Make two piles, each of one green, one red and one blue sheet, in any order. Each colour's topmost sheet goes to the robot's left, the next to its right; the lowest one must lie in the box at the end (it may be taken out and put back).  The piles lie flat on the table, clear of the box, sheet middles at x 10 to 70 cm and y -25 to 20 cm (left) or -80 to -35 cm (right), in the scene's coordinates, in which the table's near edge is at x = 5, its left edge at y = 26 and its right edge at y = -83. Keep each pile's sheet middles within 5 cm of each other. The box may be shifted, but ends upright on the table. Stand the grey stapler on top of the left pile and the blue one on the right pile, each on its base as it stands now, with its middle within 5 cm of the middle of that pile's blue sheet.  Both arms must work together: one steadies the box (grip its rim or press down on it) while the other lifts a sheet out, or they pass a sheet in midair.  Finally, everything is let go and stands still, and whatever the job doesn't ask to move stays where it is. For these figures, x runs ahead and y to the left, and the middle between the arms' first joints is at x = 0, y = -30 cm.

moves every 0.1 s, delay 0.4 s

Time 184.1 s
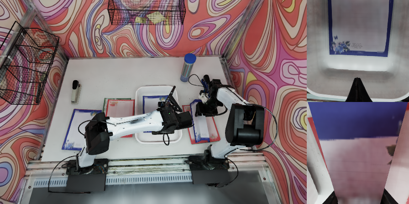C561 R571715346479598494598522505049 L511697322488595530599510510000

R500496500
R500498501
R500498502
R500498502
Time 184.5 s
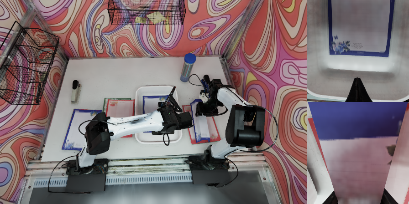C561 R572714346480598495598520505049 L511697322487595530599510510000

R500498502
R500499502
hold
hold
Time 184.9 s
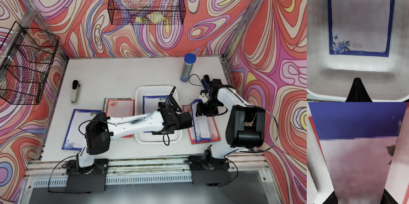C561 R572714346480598494598520505049 L511697321487595530599510510000

hold
hold
hold
R500500500500500501540 L491495505498500499540
